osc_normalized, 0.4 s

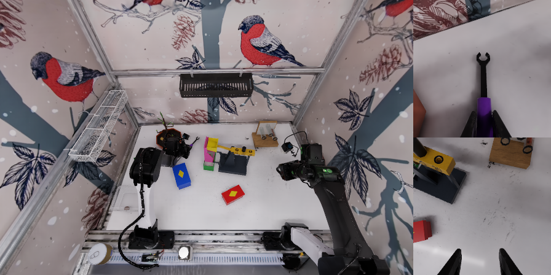R 256 -294 215, 55 14 -82, 26 -97 1, 40. L 522 171 23, 72 -46 -51, -54 -84 0, 15. Camera -121 34 899, 64 2 -77, 1 -100 -2

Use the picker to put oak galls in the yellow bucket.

[0.000, 0.000, 0.000, 0.000, 0.000, 0.000, 0.12, 0.000, -0.001, -0.004, 0.000, 0.000, 0.000, 1.00]
